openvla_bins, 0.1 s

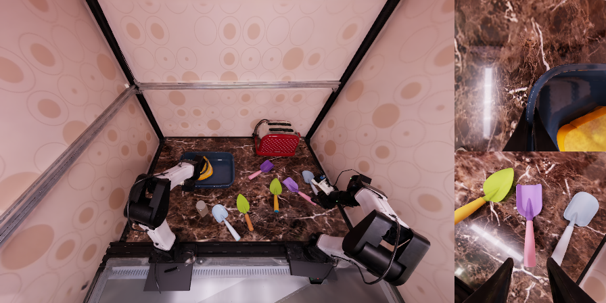R 460 232 720, -26 27 93, 84 -41 35, 50. L -236 197 800, -44 49 76, -1 -84 54, 4. Camera 798, 0 -64 -77

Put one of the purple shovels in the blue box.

127 130 132 126 129 127 145 128 128 128 128 128 128 0
